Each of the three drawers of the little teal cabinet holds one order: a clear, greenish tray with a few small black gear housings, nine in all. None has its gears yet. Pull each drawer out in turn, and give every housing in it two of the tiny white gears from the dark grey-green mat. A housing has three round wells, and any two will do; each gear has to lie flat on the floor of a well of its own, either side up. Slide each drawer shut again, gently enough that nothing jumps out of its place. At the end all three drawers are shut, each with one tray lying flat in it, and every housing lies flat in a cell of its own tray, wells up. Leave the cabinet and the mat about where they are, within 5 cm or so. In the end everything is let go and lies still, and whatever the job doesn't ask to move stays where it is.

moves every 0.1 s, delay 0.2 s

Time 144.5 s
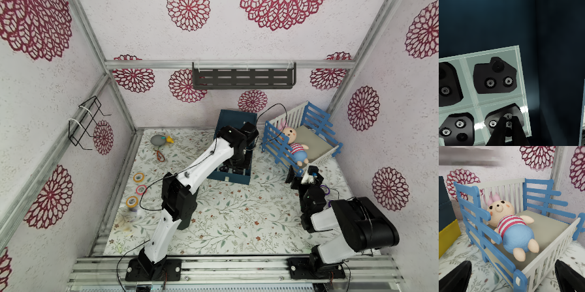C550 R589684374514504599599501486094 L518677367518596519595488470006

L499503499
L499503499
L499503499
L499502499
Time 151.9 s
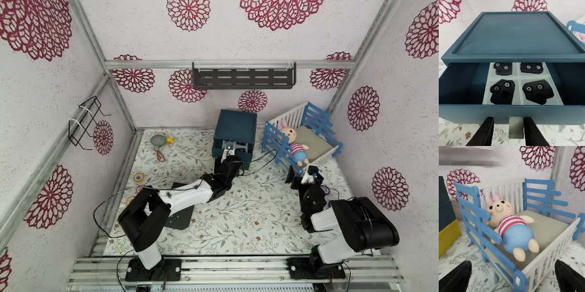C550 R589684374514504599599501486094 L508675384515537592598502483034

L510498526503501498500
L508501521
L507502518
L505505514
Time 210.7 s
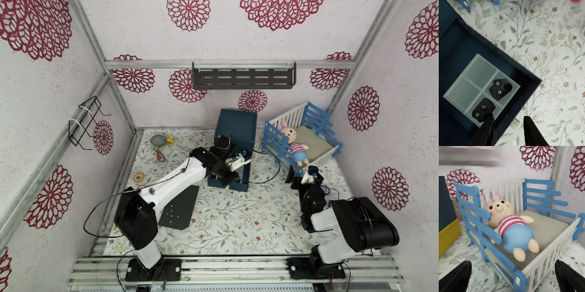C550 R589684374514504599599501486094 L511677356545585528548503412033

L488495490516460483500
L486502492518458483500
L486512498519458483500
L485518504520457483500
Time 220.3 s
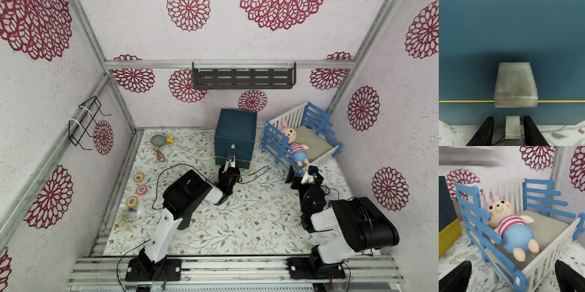C550 R589684374514504599599500486094 L512711398517532593598500482034

L500497499
L500497499
L500497499
L500497499
L500498500
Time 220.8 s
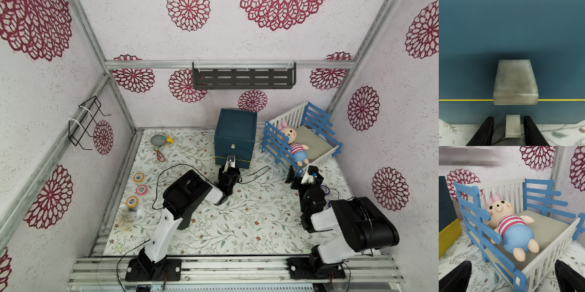C550 R589684374514504599599500486094 L512712397517533593598501482034

L499498500
L500497500500500500495
L500498499500500500495
L501498499500500500490
L501498499500500500490
L501498499500500500490
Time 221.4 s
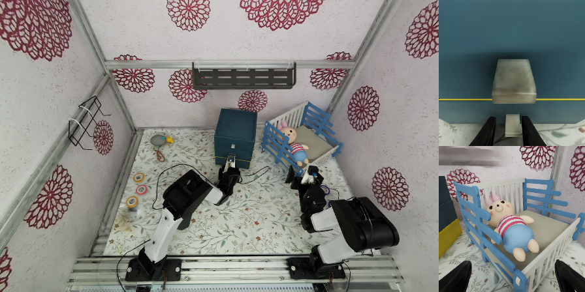C550 R589684374514504599599500486094 L512712397517533593598501482028

L501498499500500500490
L500498500500500500491
L499498501500500500493
L498498497500500500495
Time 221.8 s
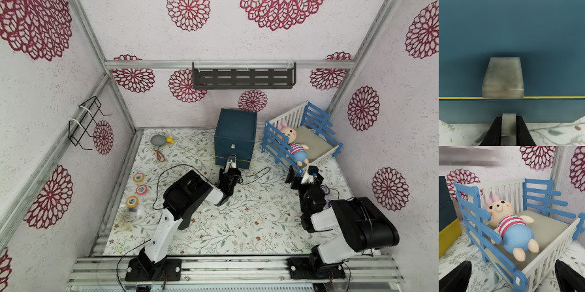C550 R589684374514504599599500486094 L513712397517533593598501481015

L498499492500500500495
L497499484500500500505
L496499479499500500500
L495499472497500500500
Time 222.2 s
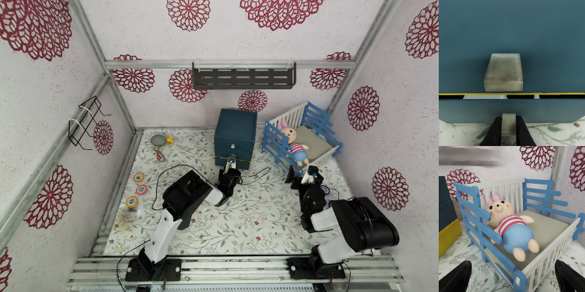C550 R589684374514504599599500486094 L513712395517533593598501481015

L494499468496500501500
L494500462494500501500
L493500459493500502500
L493500458492500502500
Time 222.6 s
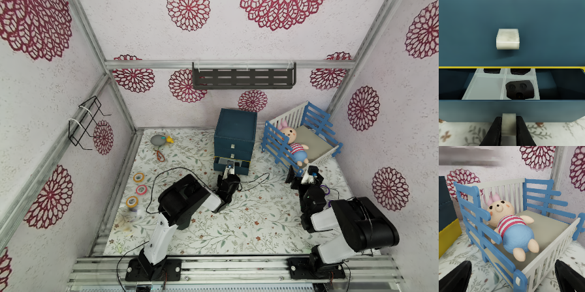C550 R589684374514504599599500486094 L510712384517538591598500481015

L493500457492500502500
L494500459492500502500
L494499461493500502500
L495499466494500502500
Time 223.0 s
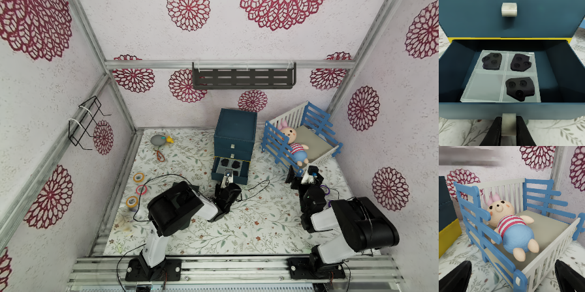C550 R589684374514504599599500486094 L508712372517545588598500481015

L496499469495500502500
L497499475496500501500
L498499479496500501500
L499499485
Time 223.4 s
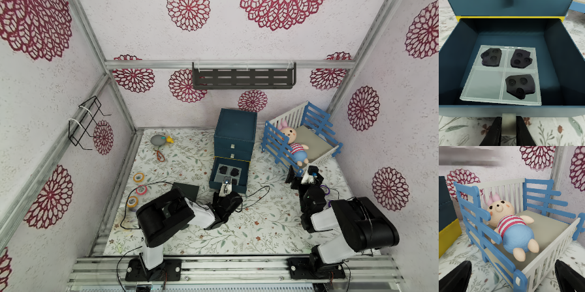C550 R589684374514504599599500486094 L506712360516552584598500481015

L500499488
L501498493
L501498496
L502498499
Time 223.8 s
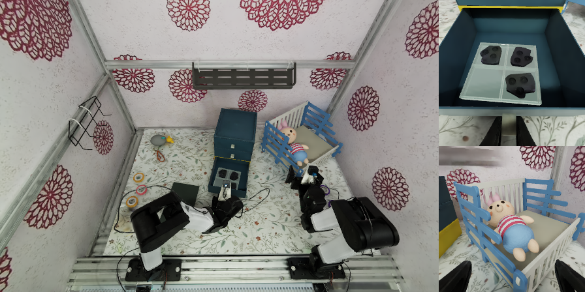C550 R589684374514504599599500486094 L505712355516555582598499481015

L502498499
L502498499
L502498499
L502498500
L502498500
L501498500
L502498500
L501498500
L501498501
L501498501
L501499500500500501514
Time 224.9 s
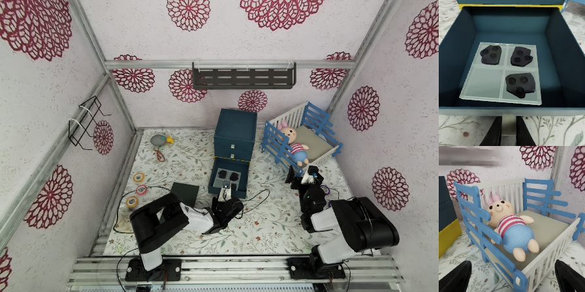C550 R589684374514504599599500486094 L505712355516555582598500482015

L500499500500500501511
L500500501500500500507
L497504502
L497505502
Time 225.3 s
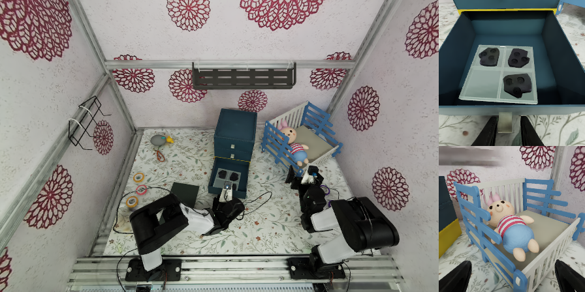C550 R589684374514504599599500486094 L506711354516553583598501480026

L497506502
L497505496
L497505489
L494501480
L490498473499499499500
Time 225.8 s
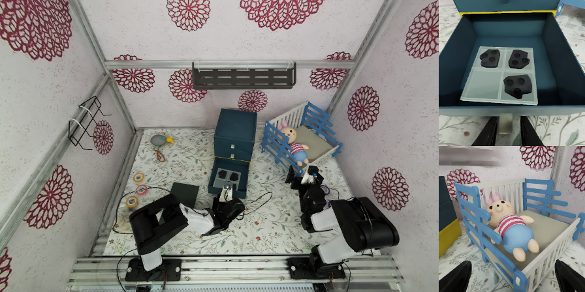C550 R589684374514504599599500486094 L506710354516553583598502481026

L482494475499497499494
L476492480499495500494
L459494489497492502500
L448497492495491505500
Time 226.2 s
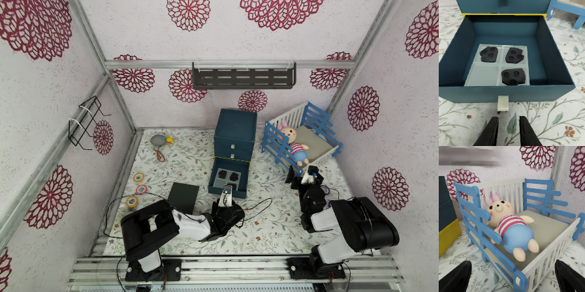C550 R589684374514504599599500486094 L505707347519551584598498479022

L435502493492491507500
L428506495490490508500
L426513491488491508500
L429519487486493508500
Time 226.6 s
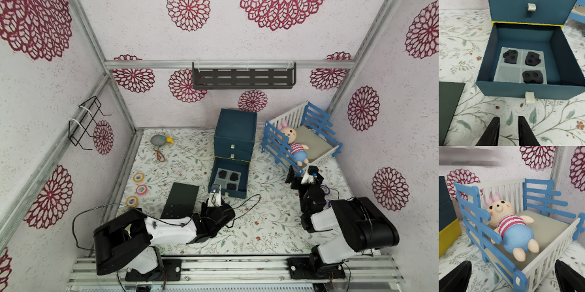C550 R589684374514504599599500486094 L492700346512552585599497488021

L435524482484495507500
L439526479483496505500
L449526477483498503500
L457527476483499500500
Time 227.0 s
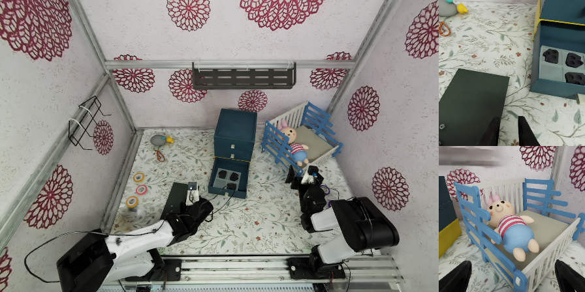C550 R589684374514504599599500486094 L470700345501557582600497500021

L469528476483502498500
L478529476484503495500
L489526479486505495500
L496522482488505496500
